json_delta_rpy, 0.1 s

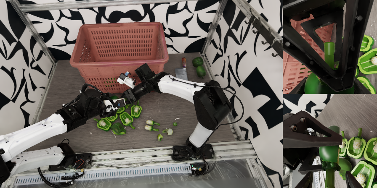R 227 32 186, -18 84 -51, 66 -28 -70, 51. L 236 73 174, 62 -52 -59, -75 -17 -64, 66. Camera -186 -45 841, 57 -3 -82, -7 -100 -2

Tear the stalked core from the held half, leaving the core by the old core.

{"right": {"position": {"x": -0.2, "y": -0.8, "z": 0.1}, "grip": 0.10}, "left": {"grip": 0.67}}
